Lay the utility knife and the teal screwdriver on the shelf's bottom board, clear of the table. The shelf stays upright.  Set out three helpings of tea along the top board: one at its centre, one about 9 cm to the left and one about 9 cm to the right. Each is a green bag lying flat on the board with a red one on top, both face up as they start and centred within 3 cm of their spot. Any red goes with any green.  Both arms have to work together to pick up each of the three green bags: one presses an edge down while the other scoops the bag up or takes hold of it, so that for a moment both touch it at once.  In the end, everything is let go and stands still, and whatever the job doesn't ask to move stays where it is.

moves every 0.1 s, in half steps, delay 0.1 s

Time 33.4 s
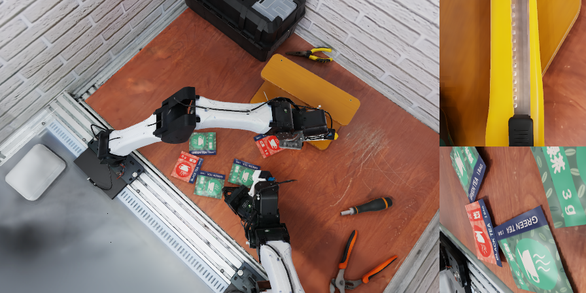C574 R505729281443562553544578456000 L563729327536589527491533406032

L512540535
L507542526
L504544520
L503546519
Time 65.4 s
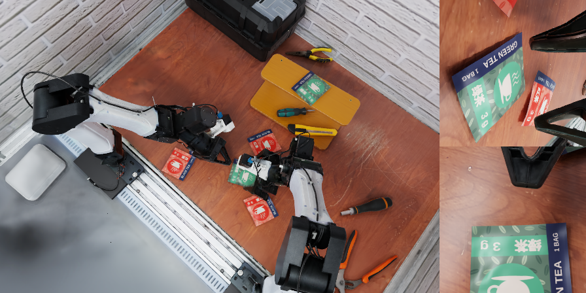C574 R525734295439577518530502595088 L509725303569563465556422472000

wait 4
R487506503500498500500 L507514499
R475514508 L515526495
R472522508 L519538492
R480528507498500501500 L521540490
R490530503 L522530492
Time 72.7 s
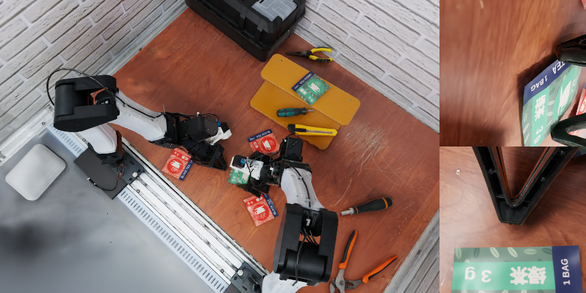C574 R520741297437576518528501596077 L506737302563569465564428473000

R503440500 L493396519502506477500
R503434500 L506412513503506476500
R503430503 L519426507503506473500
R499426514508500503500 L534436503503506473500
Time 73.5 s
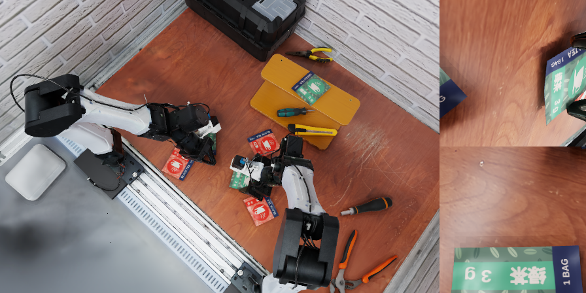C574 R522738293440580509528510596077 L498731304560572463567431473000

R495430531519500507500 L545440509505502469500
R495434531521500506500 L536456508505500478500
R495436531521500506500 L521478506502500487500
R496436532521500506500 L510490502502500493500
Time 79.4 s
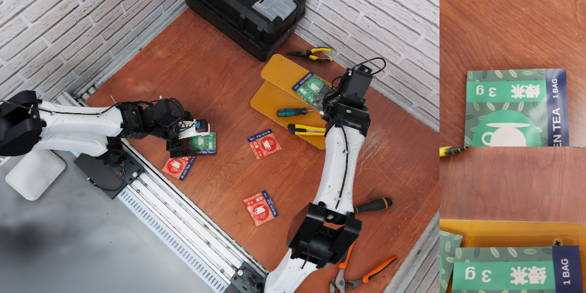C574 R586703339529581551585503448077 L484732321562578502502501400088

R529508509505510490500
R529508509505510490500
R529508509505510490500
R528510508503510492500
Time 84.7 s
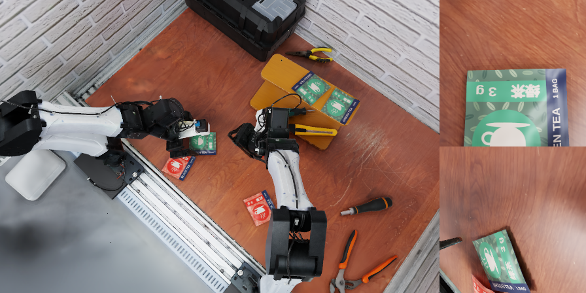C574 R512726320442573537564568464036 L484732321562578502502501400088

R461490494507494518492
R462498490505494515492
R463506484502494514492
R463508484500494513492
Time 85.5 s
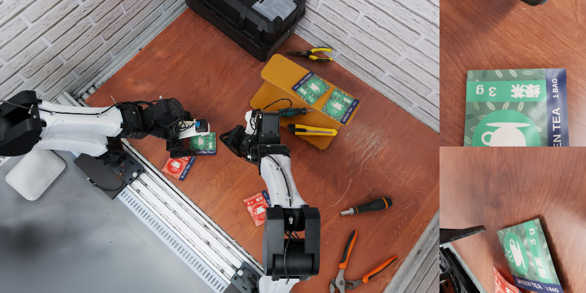C574 R504725320434565538557576468014 L484732321562578502502501400088

R477510486498494510495
R481508487498496507495
R485506486497496505500
R485506486
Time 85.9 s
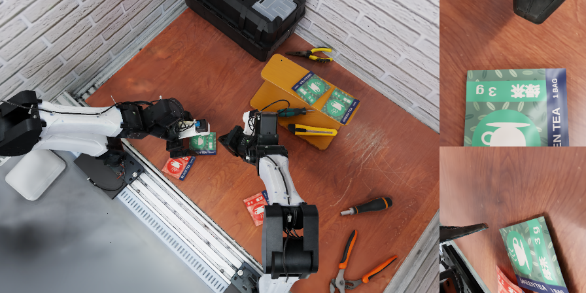C574 R502726320432563537555577469000 L484732321562578502502501400088

R487506485
R487506485
R488506486
R494504490
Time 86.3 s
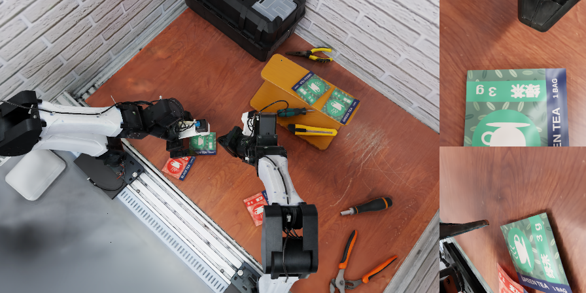C574 R501727319431563536554578469000 L484732321562578502502501400088

R497500497
hold
hold
hold
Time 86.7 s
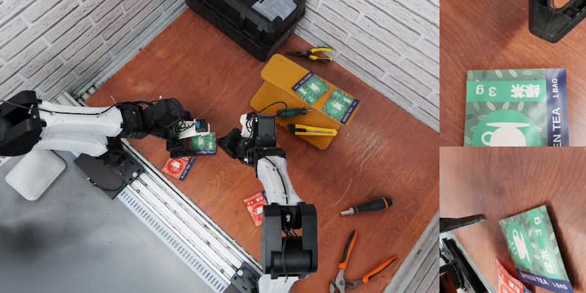C574 R500727318430562535554578469000 L484732321562578502502501400088

hold
R495512504 L513504500
R490524506 L526510499
R484536509 L530516501502502499500
R481544508 L534510505
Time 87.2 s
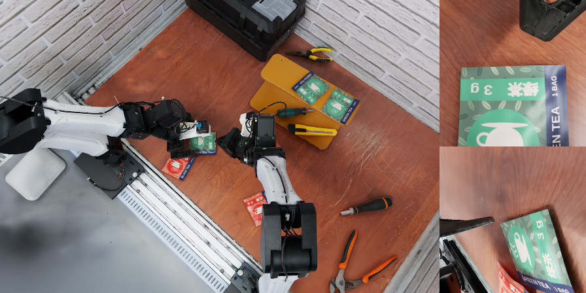C574 R499728318430562535554579469000 L484735320560580500501499400088

R484540509 L535500510505498490500
R492526509 L531494508505498490500
R498520510 L522498507503498492500
R502520509 L518504508505498493500
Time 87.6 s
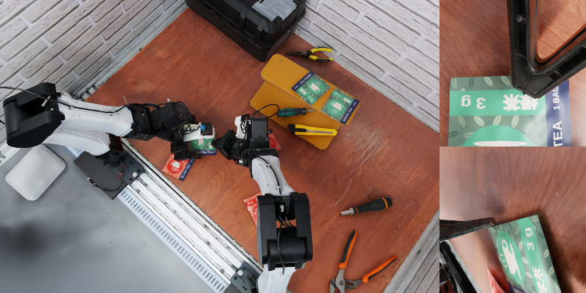C574 R496733319429561534553579469000 L486737320560580499500499400088

R502524506 L514510507503498495500
R503528503 L508512506
R503526503 L508512506
R503526503 L511512506505498496500
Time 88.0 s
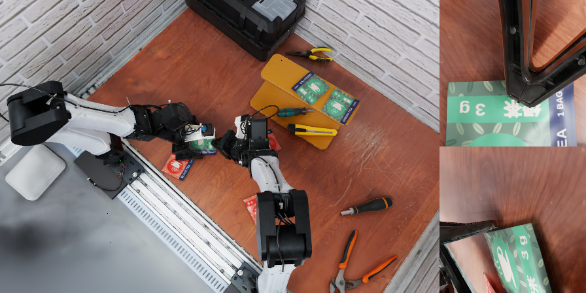C574 R496735319429561535553579469000 L487738320561579500500499400088

R503522503 L508512506
R503518503 L504510505
R503514503 L497510503
R503510503 L497510503
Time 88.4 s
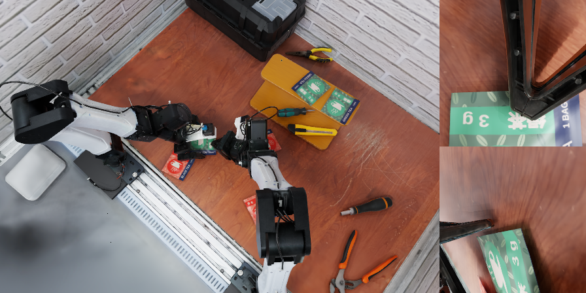C574 R496737319429561535553579469000 L489739321563577501500501400088

R501510502 L497510503
R503510500 L497510503
R503510500 L496510501
R503508500 L494510500
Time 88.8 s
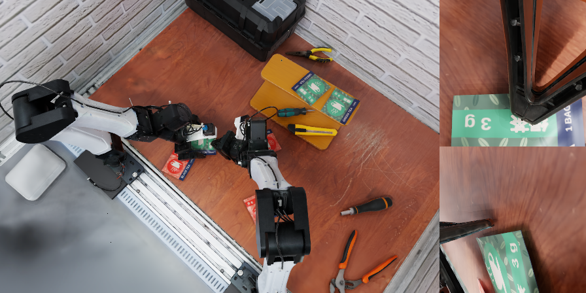C574 R496738320429561535553579470000 L489739321564577501500501400088

R503506500 L492510499
L490510498
L490508498
L490508498
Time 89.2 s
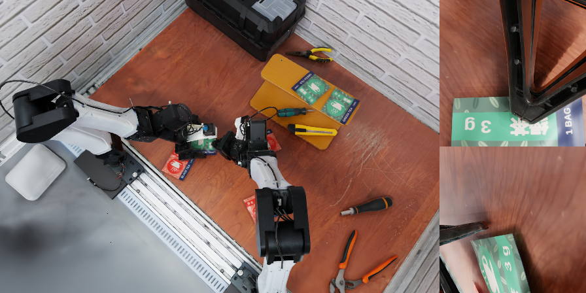C574 R496739320430562535554578469000 L490739321564577501500502400088

L490508498
L492508497
L490508498498500504495
L490508498498500504495
L490508498498500504492
L493508498498500504492
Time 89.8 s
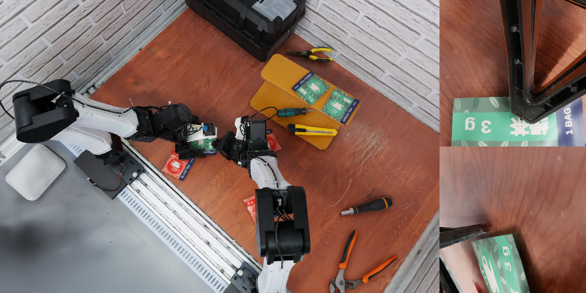C574 R496739320430562535554578469000 L490739321564576502501502400084

L493506498498500504492
L493506498498500504492
L493506498498500504495
L493506498498500504492
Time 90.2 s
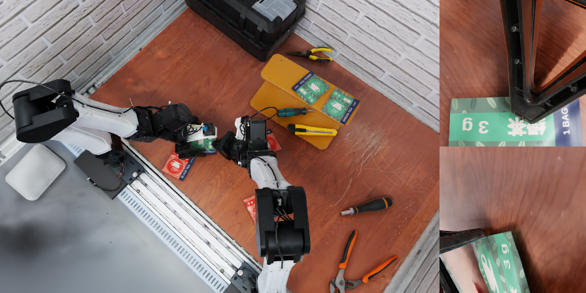C574 R496739320430562535554578469000 L490739321564576502501502400077

L493506498498500504495
L493506498498500504495
R500506500 L493506498498500504506
R500512500 L494506500
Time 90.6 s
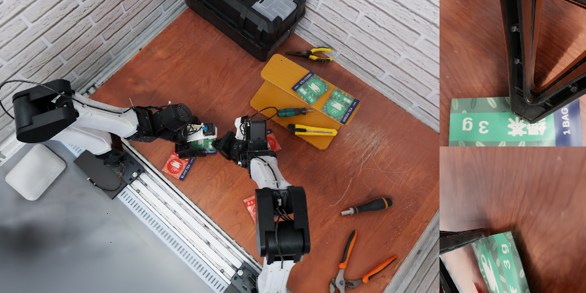C574 R496739320430562535554578469000 L490739321564576502501502400077

R500514500 L494506500
R500516500 L494506500
R500518500 L495506497
R500520497 L495506497
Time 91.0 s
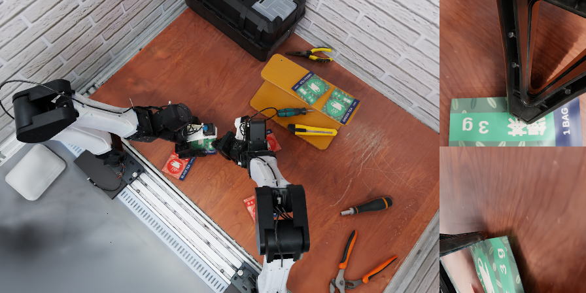C574 R496740320430562536554579470000 L490739321564577502501502400077

R502520496 L496506498
R502520493 L494506500
R503520492 L494506500
R502520490 L496506498
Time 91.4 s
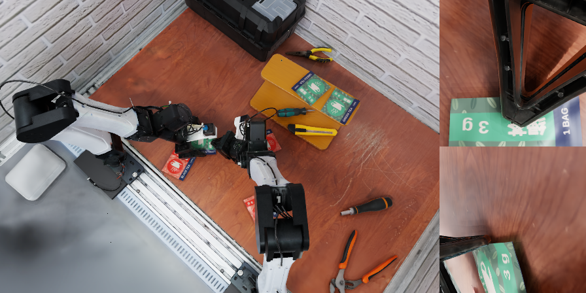C574 R496740321429560536553580471000 L490739321564577502500502400077

R504520489 L496506498
R504520489495502497500 L496506498
R505518490495502497500 L496506498
R504518489495502497500 L496506498
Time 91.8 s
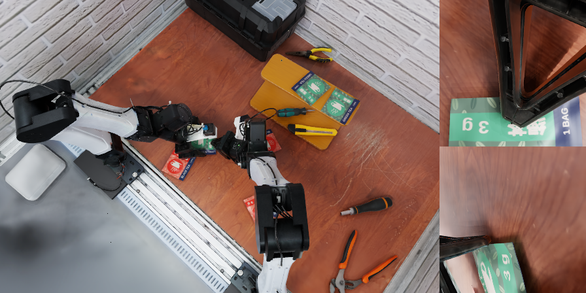C574 R496740321429560537553580472000 L490739321564577501500502400077

R502516490493502498500 L496506498
R502516490493502498500 L496506498
R502516490493502498500 L496506498
R502516490493502498500 L496506498
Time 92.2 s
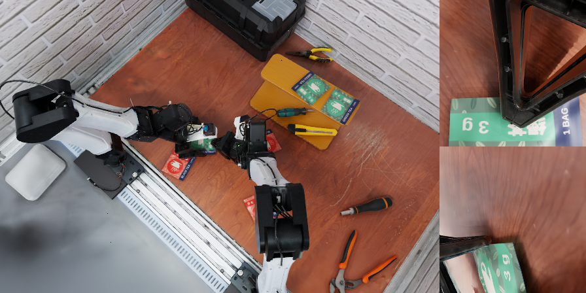C574 R496740321429559537553580473000 L490739321564577501500502400077

R502514490493502498500 L496506498
R502514490493500498500 L496506498
R502514490493500498500 L496506498
R503514492495500497500 L496506498
R503514492495500497500 L496506498
R503514492495500497500 L496506498
R503512492495500497500 L496506498
R503512492495500497500 L496506498
R503514492495500497500 L496506498
R503512492495500497500 L496506498
R503512492495500497500 L496506498
R509490489495500497500 L496506498
R514466485495500497500 L496506498
R529442478495500497500 L496500498
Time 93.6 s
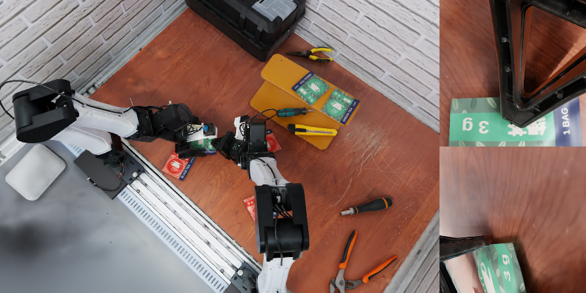C574 R496740321429560537553580472000 L490739321564577501500502400077

R543424471 L497494500
R544412478 L499490498
R545396491513500502500 L499466498
R539380503521498506500 L503440500
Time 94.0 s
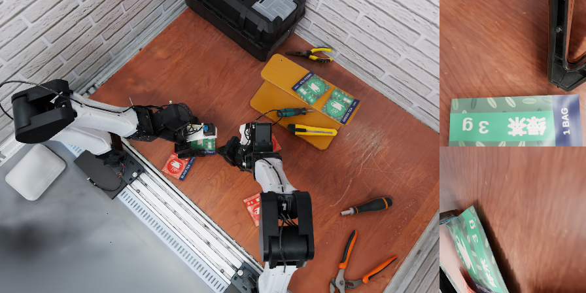C574 R500739314432566530555574462000 L489739321563578501500501400077

R522388513526496506500 L508434503
R511400522528494508500 L525432508504498486500
R498414528529494509500 L546428513506498476500
R496416532531494508500 L557422517509498471500
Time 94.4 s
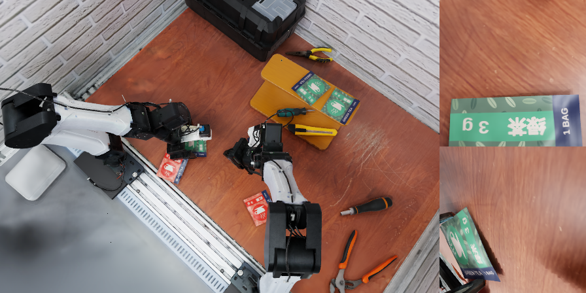C574 R506735310433569528556571458000 L482738319551586498501498400077

R496414538532494509500 L563418517509500468500
R494414539532494509500 L568414518510500465500
R493418538531496508500 L572414520510500462500
R495432534526496506500 L575416520510500460500
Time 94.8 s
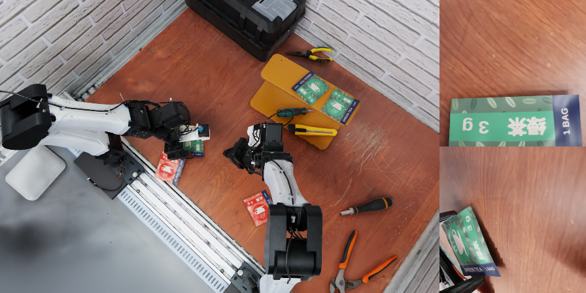C574 R506733310432568529556573460000 L480737319548588498501497400077

R498458523517498504500 L578420520512500458500
R499486511507500502500 L578422520512500458500
R503504503 L579422522510500457500
R502508499 L581422520510500457500
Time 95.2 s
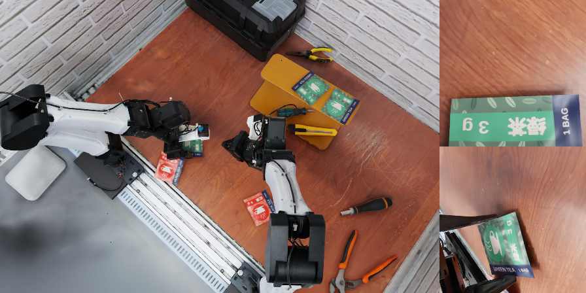C574 R505724315430562535554579470000 L479737319547588498501497400077

R503508497 L575428520510500460500
R503508497 L564442516510500465500
R503508497 L549458511506502474500
R500508497 L536472508506502479500
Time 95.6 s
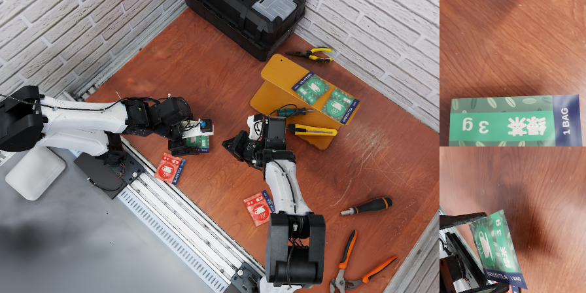C574 R505724315430561536554579471000 L484731320555583500502499400077

R500508497 L529478506504500483500
R500508497 L522482505502500487500
R500508497 L515488503501500492500
R500508497 L508494501
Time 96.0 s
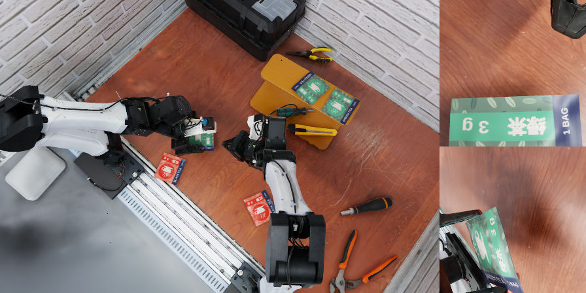C574 R505724315430561536554579470000 L488728321561579502502501400077

R500508497
R500508497
R500508497
R500508497 L497502500
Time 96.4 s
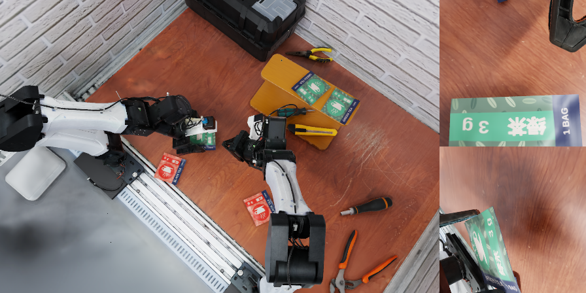C574 R505724315430562536554579470000 L489727321563578502501501400077

R500506497 L497502500
R502506499 L497504500
L497502500
L497502500
L497502500
L497504500
L497502500
L497502500
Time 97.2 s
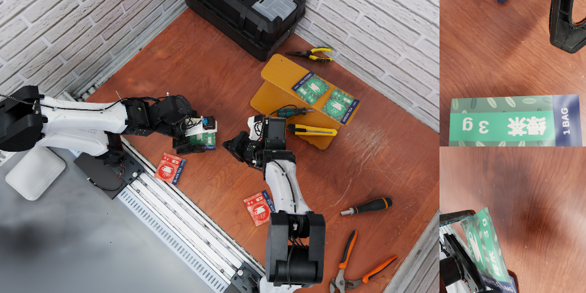C574 R505724315430562535554578469000 L489727321563578502501501400077

L497502500
hold
R510502484506494492540 L519486516501492502500
R519506467513490484540 L540470531501482502500
R518504469513490484540 L539470530501482502500
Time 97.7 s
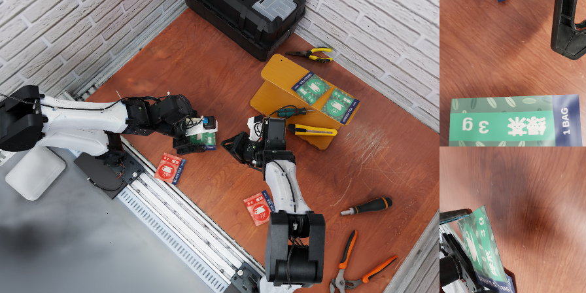C574 R506726313430563534555578469028 L491726322562578502503500400077

R524490469520488480540 L541468536503476500500
R525478471527484477540 L538470538503474503500
R530478461530482474523 L550466546501468504500
R523480472523486480507 L537474537503476503500
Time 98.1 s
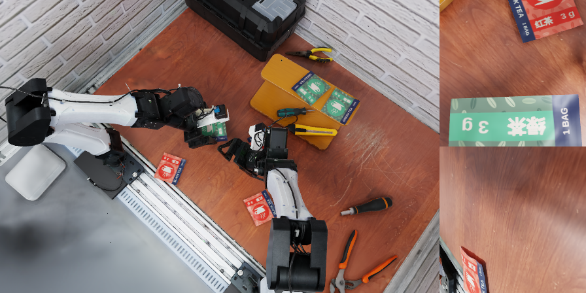C574 R509729307434567534563574476085 L499719327563577508513500401077

R525484471521486479500 L534474537503474503500
R526488469522484476500 L534476539502472506500
R530492455523482472500 L549466548502468506500
R524486469521486479500 L534476537501474504500
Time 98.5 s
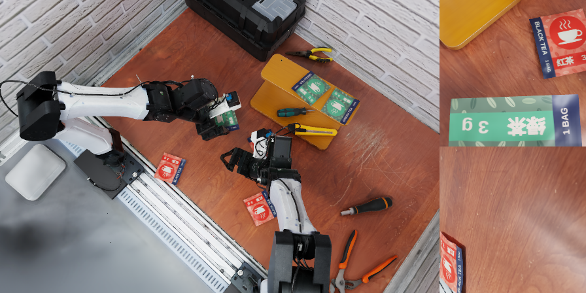C574 R512730302438570535570569485088 L506714332562577514523500403077

R524486469521486479500 L531476536501474504500
R527490467522484476500 L531478539501472507500
R530492458525484473500 L546470547502468506500
R523488472521486479500 L533478535502474506500
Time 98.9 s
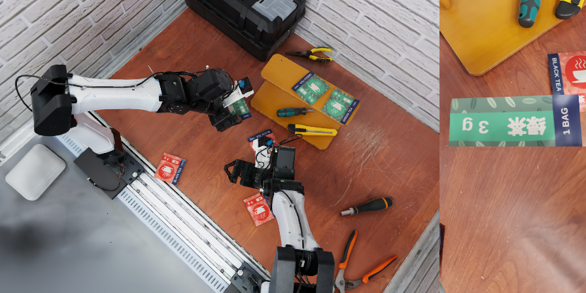C574 R516731295444574537579561497088 L515706338560577522536499407077

R525488473523486478500 L528480536502474506500
R527490474523484475500 L531480539502470509500
R530494461525482473500 L545470549502466509500
R523488475521486479500 L530482538504474507500
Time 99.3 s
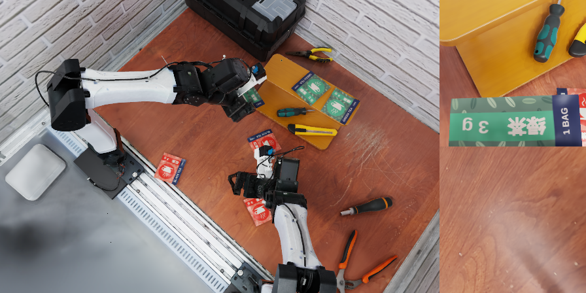C574 R520732289449577539585553506088 L523700344557577529547499412077

R523490475523484478500 L525486539502472509500
R526492472523484475500 L527490540502470511500
R530494461523482472500 L544482552502466509500
R533494459526482469500 L548490559504464507500
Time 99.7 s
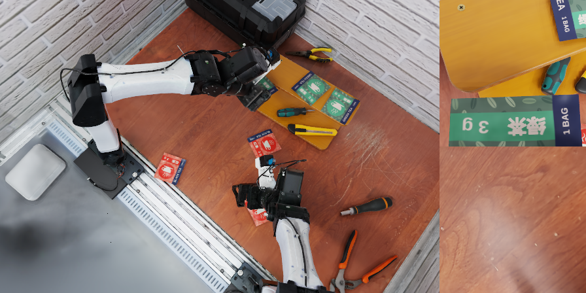C574 R524733283454578542589543516088 L532694350553577536558499418077

R533494459526480469500 L542502564503462510500
R533498459526480469500 L538512565502462511500
R533498459525478468500 L535524568502464511500
R531500460525478468500 L526532564502466511500
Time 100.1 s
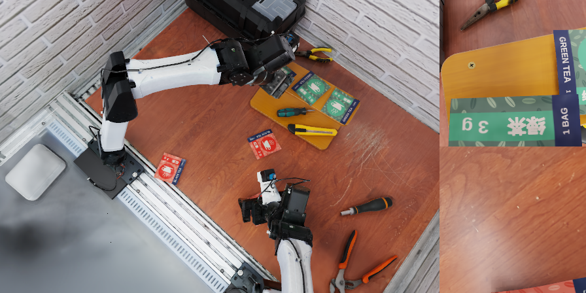C574 R529734276462579548592528527088 L544690358548576543569498428077

R528498462522480470500 L516534565502468511500
R519498473517482477500 L503532553503474513500
R516498473514484480500 L494536542503480513500
R513500473511484482500 L489540533503484513500
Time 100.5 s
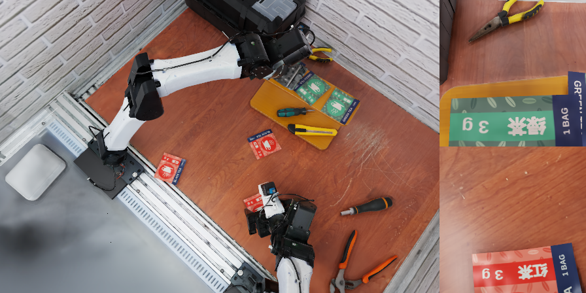C574 R534735271468578553592513536088 L550692365542577548577498436077

R512500471511486485500 L491542529503486510500
R509498477510488487500 L494542529505486509500
R503498482508490491500 L492534528504488507500
R497496490505492496500 L492532525505490506500
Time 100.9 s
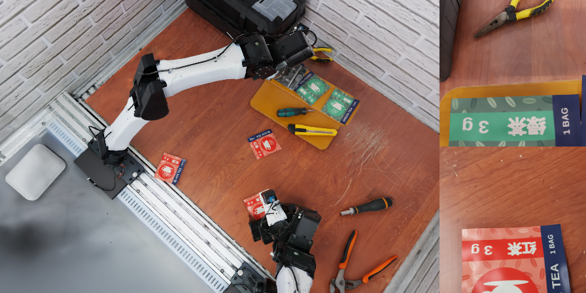C574 R537735267472578556592504540088 L550695366538578549579499439077

R495496494503494500500 L493532522505492506500
R493494495 L493534522505492506500
R493494495 L491542521505494506500
R493494495 L491540521505494506500
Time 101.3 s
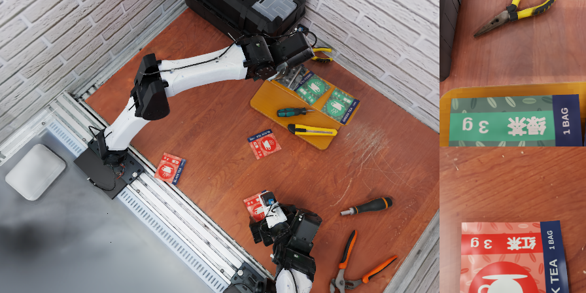C574 R537735266473578556591501542088 L550697367538579549580499440077

R493494498 L490532522505494506500
R494494500 L493516522507494505500
R496496501 L493512522508494503500
L491514521507494505500
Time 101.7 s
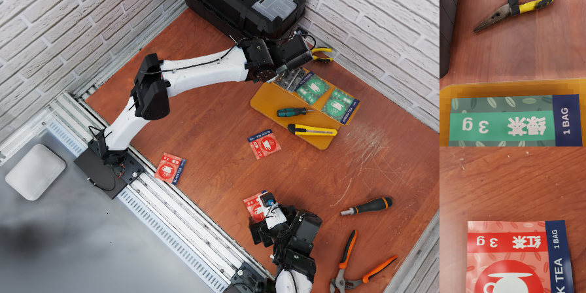C574 R536735266472578556590502543089 L550700367537579549580500440077

L491514521507494505500
L490514516504494505500
L494514511504496505500
L497514505
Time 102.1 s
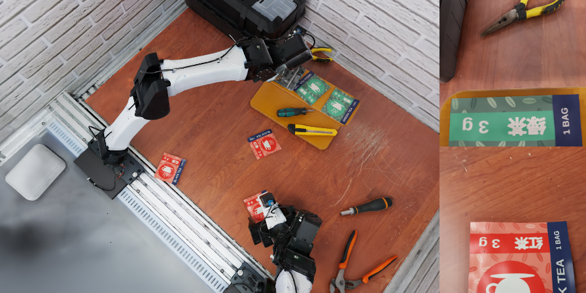C574 R536735266471578556590503543089 L549700369536578551581501442077

L500512500
L502510499
L500506497
L500504497
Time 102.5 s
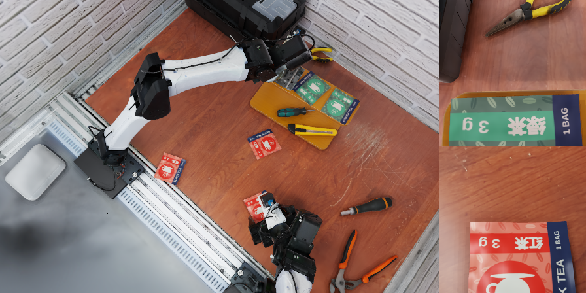C574 R536735266471578556590503543089 L549701370534578552582503442077

hold
hold
hold
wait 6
L502498499499500498514
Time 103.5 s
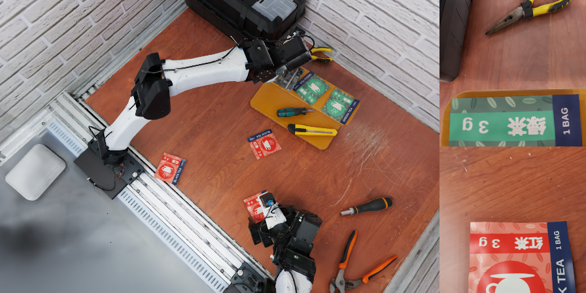C574 R536735266471578556590503543089 L549702370534578552582503442077

L502498499500500500512
L502498499500500500508
hold
hold
